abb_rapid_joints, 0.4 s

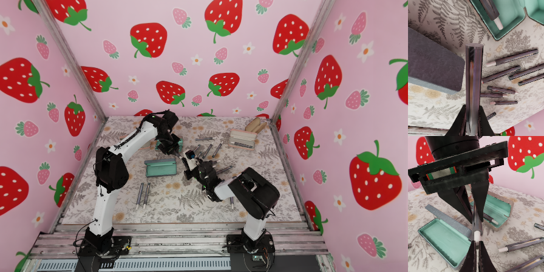R joints 41 100 32 57 -1 -1, 342 -10 128, 74 65 -18, 66 -75 0, 5. L joints -30 129 123 -74 13 -74, 392 37 123, 4 -28 -96, 67 -71 23, 14. Camera -148 -78 893, 65 -3 -76, -2 -100 3
T_ROB_R: MoveAbsJ [41.4,100.0,32.2,57.2,-0.7,-0.7], vmax, fine, tool0;
T_ROB_R: g_MoveTo 5.2;
T_ROB_L: MoveAbsJ [-30.4,128.7,123.5,-74.1,12.6,-73.6], vmax, fine, tool0;
T_ROB_L: g_MoveTo 14.2;

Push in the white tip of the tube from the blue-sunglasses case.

T_ROB_R: MoveAbsJ [41.5,104.0,35.7,57.5,-0.2,-0.7], vmax, fine, tool0;
T_ROB_R: g_MoveTo 4.1;
T_ROB_L: MoveAbsJ [-31.1,128.6,123.5,-74.3,13.5,-73.4], vmax, fine, tool0;
T_ROB_L: g_MoveTo 0.0;
